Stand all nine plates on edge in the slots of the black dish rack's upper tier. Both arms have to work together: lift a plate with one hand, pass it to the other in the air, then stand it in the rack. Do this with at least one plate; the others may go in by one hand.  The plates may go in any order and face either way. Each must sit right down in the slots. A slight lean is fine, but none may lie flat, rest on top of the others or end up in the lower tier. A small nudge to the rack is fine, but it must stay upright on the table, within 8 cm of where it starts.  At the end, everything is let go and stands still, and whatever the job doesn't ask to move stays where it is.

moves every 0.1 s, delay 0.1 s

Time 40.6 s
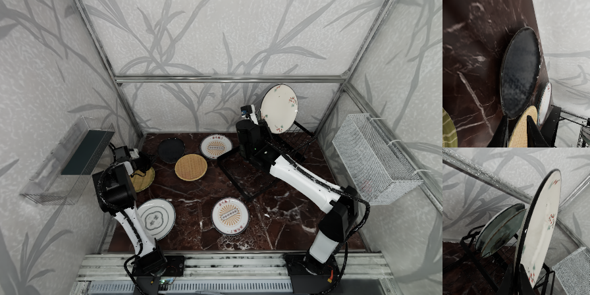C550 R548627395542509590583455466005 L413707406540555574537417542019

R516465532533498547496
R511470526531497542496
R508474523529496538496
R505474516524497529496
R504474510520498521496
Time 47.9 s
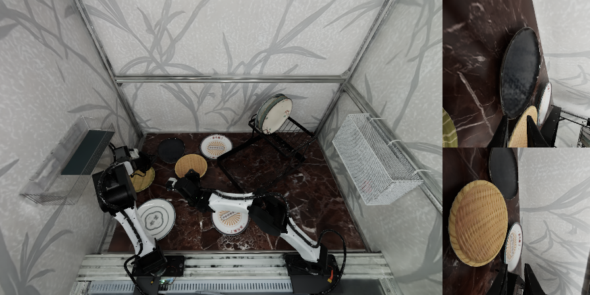C550 R465695374477534591502406535018 L413707406540555574537417542019

R505540493494499486500
R507535492494499488500
R507534492494500489500
R507534492494500489500
R507534492494500489500
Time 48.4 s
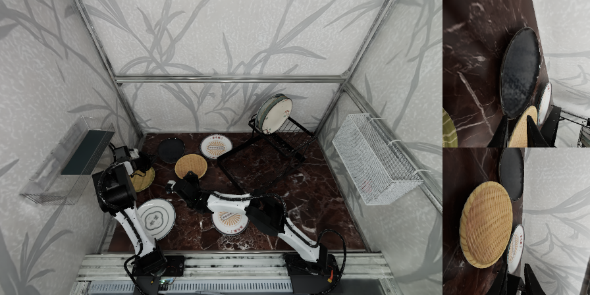C550 R464698373477535591497407536018 L413707406540555574537417542019

R506532493494500490500
R505526493495500492500
R504515495497500495500
R502505497
hold
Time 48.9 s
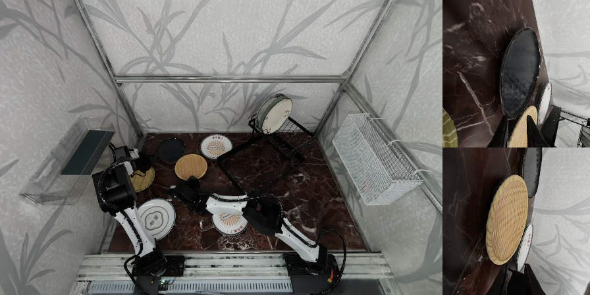C550 R465706371480541589489409540018 L413707406540555574537417542019

hold
hold
hold
hold
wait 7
R500514497496500499518
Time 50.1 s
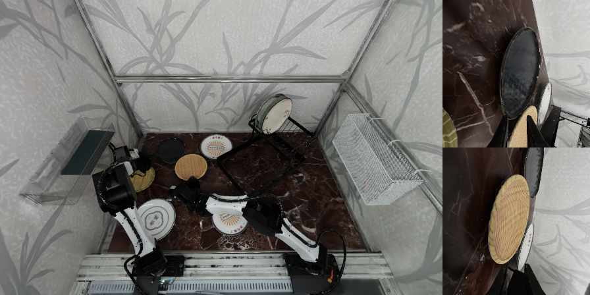C550 R466706371480542589489409540018 L413707406540555574537417542019

R500529495492499498518
R500536497489499497510
R500541500489500496500
R498534508490500496500
R498526514492500496500
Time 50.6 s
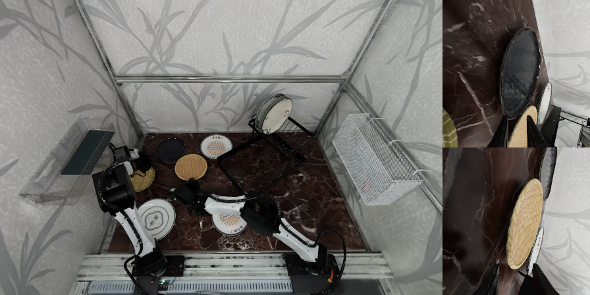C550 R464714370480549585487413548035 L413707406540555574537417542019

R498517521494500496500
R500512528496500496500
R501510528498501497500
R501509523500502498500
R502511513500501497500
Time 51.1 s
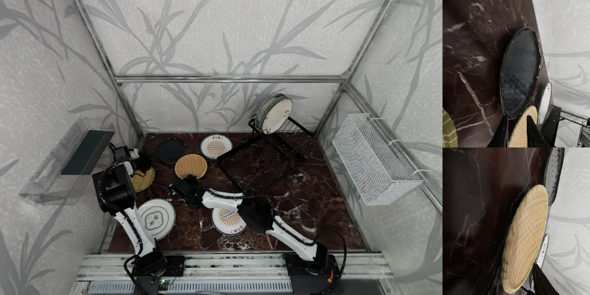C550 R461715379480551583489414550035 L413707406540555574537417542019

R503510507499500496500
R504508504499500496500
R503507504499500497500
R503508504500500497500
R503508504500500497500
